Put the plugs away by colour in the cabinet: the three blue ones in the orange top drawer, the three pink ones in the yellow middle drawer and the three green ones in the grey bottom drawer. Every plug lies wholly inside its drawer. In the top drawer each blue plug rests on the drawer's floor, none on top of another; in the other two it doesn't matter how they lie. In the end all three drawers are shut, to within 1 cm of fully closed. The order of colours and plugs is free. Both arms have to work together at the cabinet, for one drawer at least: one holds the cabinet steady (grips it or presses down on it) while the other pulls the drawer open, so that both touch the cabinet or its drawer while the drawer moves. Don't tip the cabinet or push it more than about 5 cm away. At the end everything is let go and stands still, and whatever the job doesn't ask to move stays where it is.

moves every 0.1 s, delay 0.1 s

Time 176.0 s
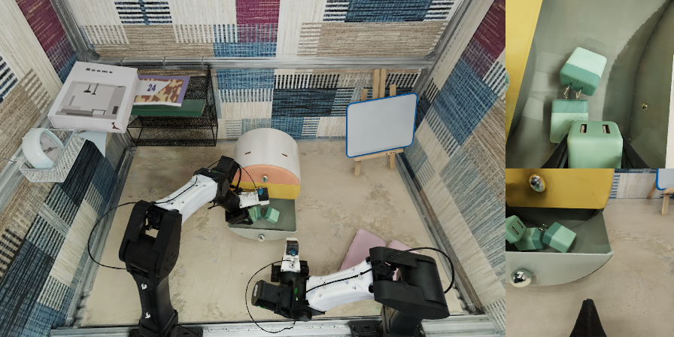C550 R528704341506531595600501493000 L498702367554584505509500400041

L507498501500500496490
L507498500499500496490
L506497500499501496490
L505498500499501497490
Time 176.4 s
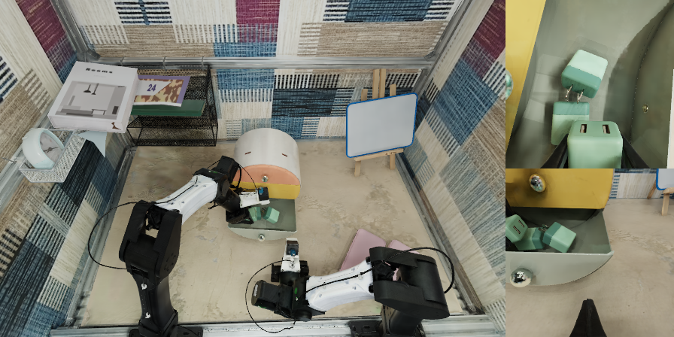C550 R528704341506531595600500493000 L499702367555583505509500400041

L503499500
L502498501
L501498501
L501498501
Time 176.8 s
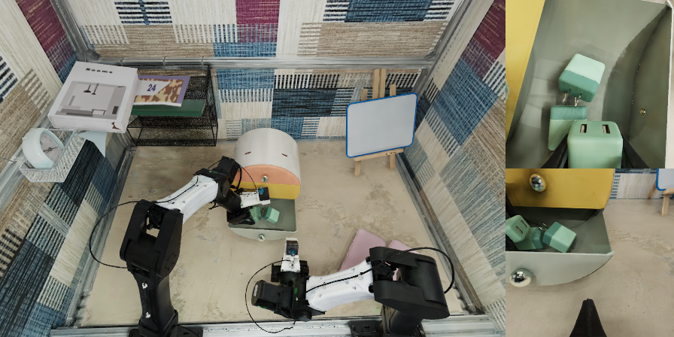C550 R528704341506531595600500493000 L500702367557582504509499400041

L500498501
L500498501
L500498502
L500498502
L500498502
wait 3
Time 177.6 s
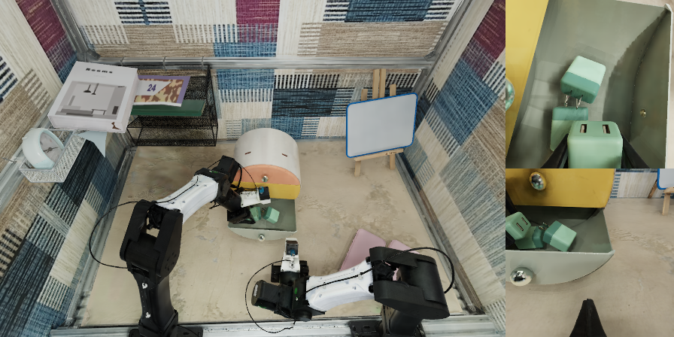C550 R528705341506531595600500494000 L500702367557582505508500400041

hold
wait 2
L499501499500500500514
L499501499500500500513
L499501499500500500510
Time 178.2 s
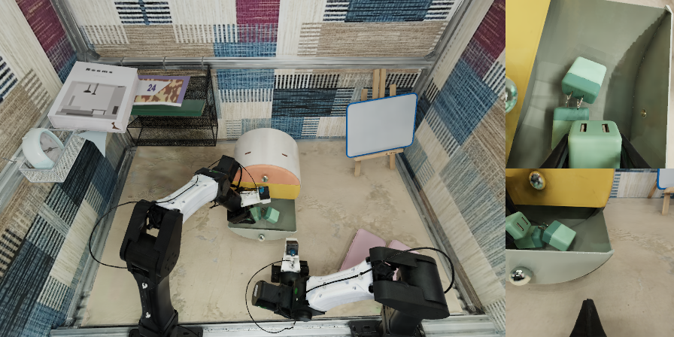C550 R528705341506531595600500494000 L500701368558582505508500400048

hold
hold
hold
hold
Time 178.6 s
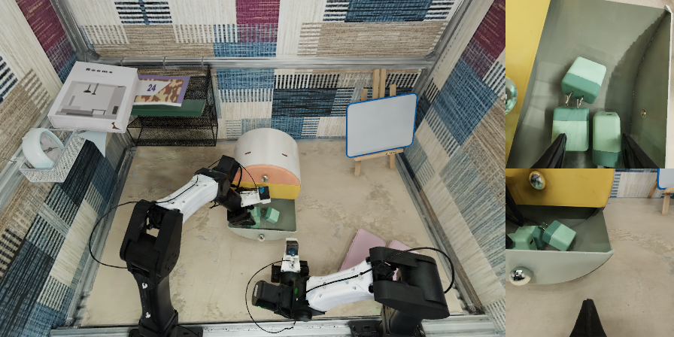C550 R528705341506531595600500494000 L500701367558582505508500400053

hold
L497494497
L495486495499500501500
L493476496
L492465497502501500500
L490455500504500499500
L487452499504500499500
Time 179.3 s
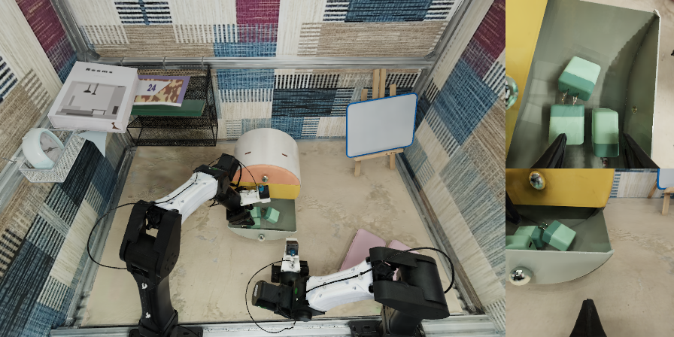C550 R528705341506531595600500494000 L499698366557582503508498400053

L487456499504499498500
L488463499504499498500
L486477492502498499500
L485486488501497500500
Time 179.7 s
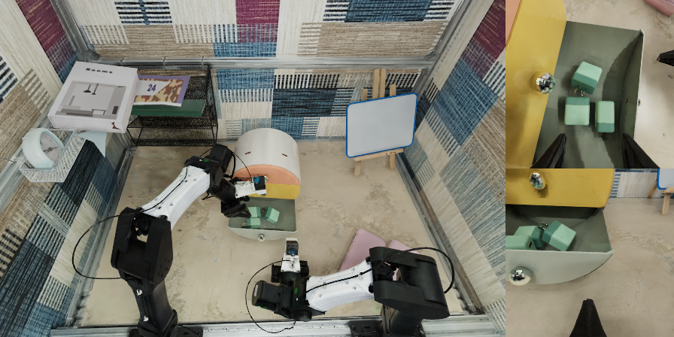C550 R528705341506531595600500494000 L496687367557582506510501400053

L479490485501495500500
L472494483500493500500
L469494492500491500536
L471493500500491500536
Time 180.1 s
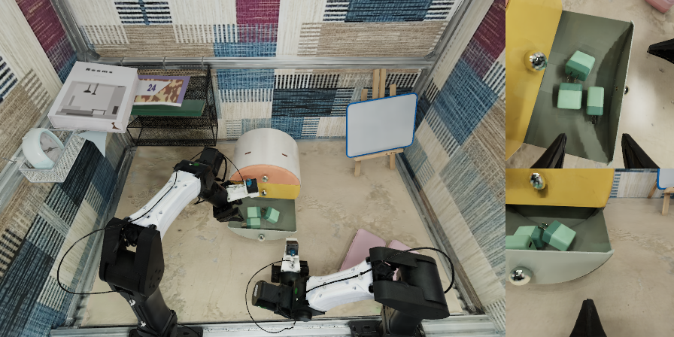C550 R528705341506531595600500494000 L490686362557582509514500401061

L476494503500493500520
L484496500499495500500
L488496500499496500500
L490495500499497500500
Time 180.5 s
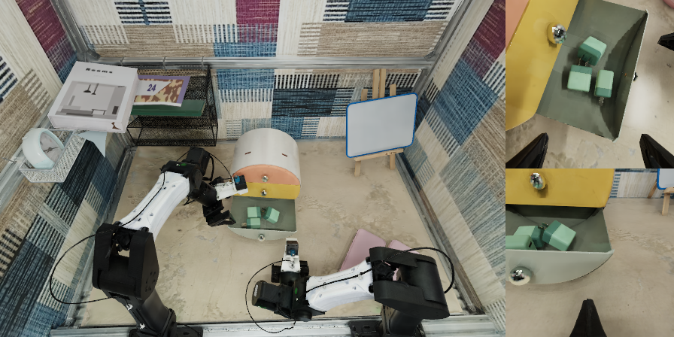C550 R528705341506531595600500494000 L483686364556582513522500402089

L490494502500497500500
L489494503500497500500
L490493504500497499500
L491493506501497499500
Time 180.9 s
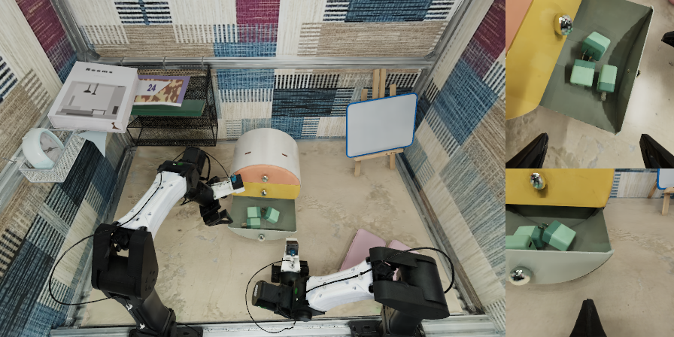C550 R528705341506531595600500494000 L480686365555582514525499403089

L492492506501497499500
L495493505
L497493504
L499493503
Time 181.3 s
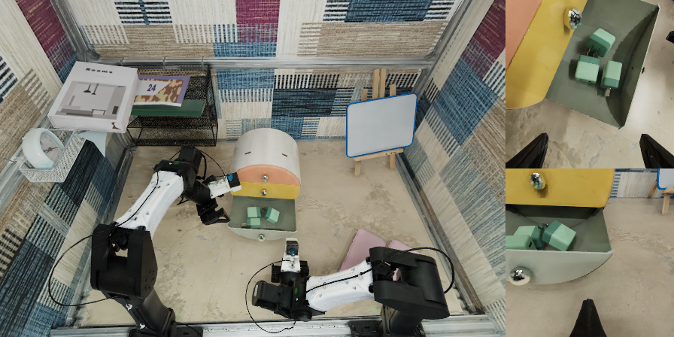C550 R528705341506531595600500494000 L478686366555582515527499404089

L499493503
L499494502
L499494502
L499495502
L499496501
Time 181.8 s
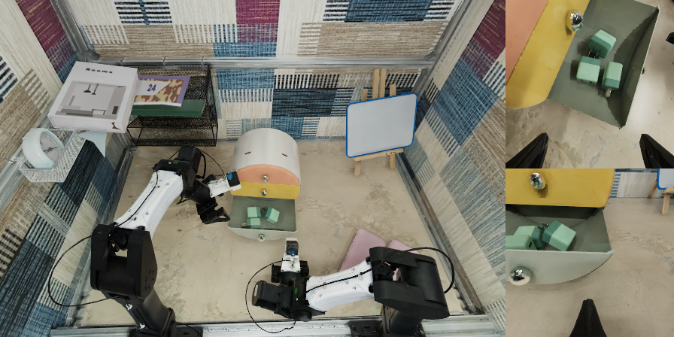C550 R528705341506531595600500494000 L478685366555582516527500404089

hold
hold
hold
hold
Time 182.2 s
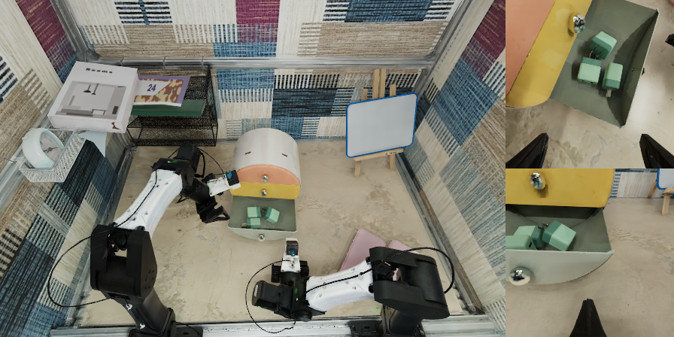C550 R528705341506531595600499494000 L478684366556582516528500404089

hold
R495498501
R490496503500502500500
R483496505
R477498507500504501500
R476502507500504500500
R476504506500504500500
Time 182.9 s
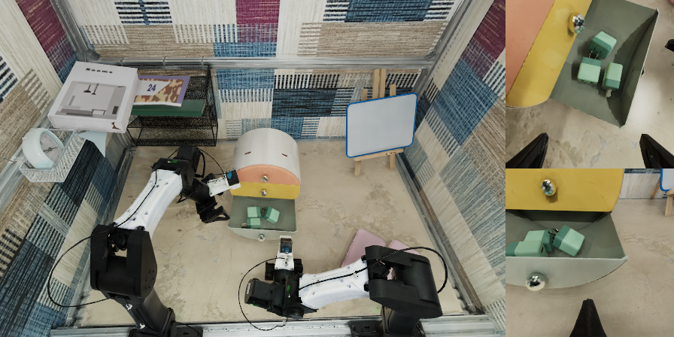C550 R522703342507532595600500492000 L478684366556582516528500404089

R482504510
R487503514501502501500
R494504517
R494504519500499501500
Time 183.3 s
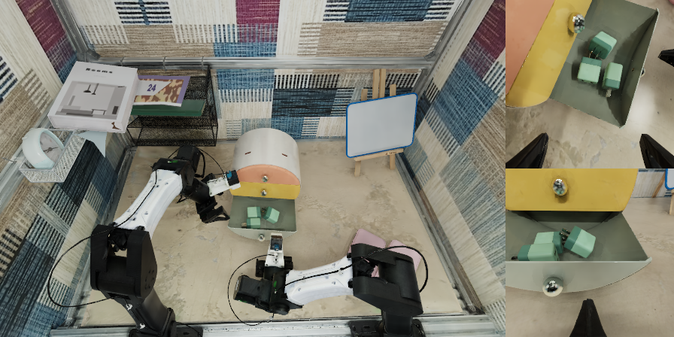C550 R518703344509532594599501490000 L478684366556582516528500404089

R493505524499497500500
R494505529499495500500
R493501537500495501500
R492498543501495502500
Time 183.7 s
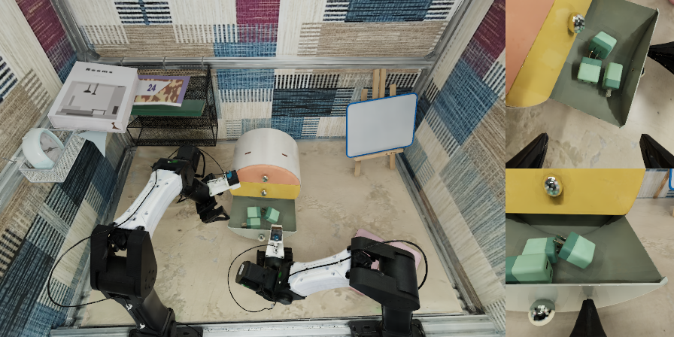C550 R519705352510532594599499490000 L478684366556582516528500404089

R490495532502496503500
R492496534502496502500
R494500534502497500500
R495503529501497500500
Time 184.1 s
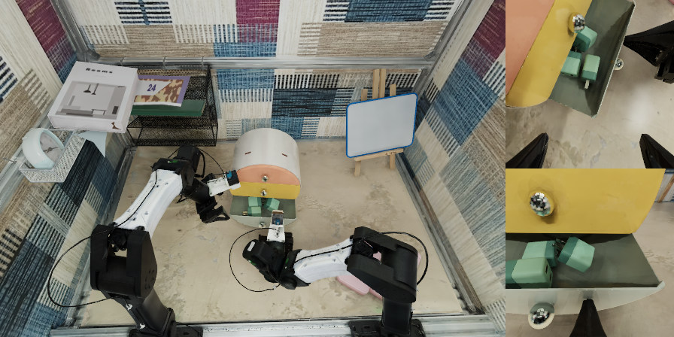C550 R520704363509532594600500490000 L478684366556582516528500404089

R498505530500498500500
R496504527500498501500
R495503526501499501500
R494502525
